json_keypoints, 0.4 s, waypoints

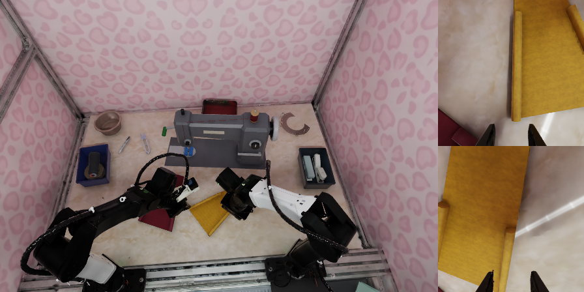R 202 -107 55, 9 17 -98, -60 -77 -19, 33. L 242 64 55, 19 -51 -84, -90 -43 6, 30. Camera -137 -36 998, 55 -4 -83, -7 -100 0
{"right": {"points": [191.2, -127.2, 172.5, 218.4, -85.9, 59.9, 186.2, -127.2, 49.6]}, "left": {"points": [219.5, 124.6, 155.8, 219.1, 52.9, 56.4, 264.2, 74.2, 53.5]}}

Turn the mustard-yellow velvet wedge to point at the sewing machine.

{"right": {"points": [188.3, -123.7, 180.3, 226.1, -86.0, 69.4, 188.3, -123.3, 57.3]}, "left": {"points": [219.3, 125.8, 156.9, 214.0, 51.8, 59.3, 259.7, 72.3, 54.3]}}
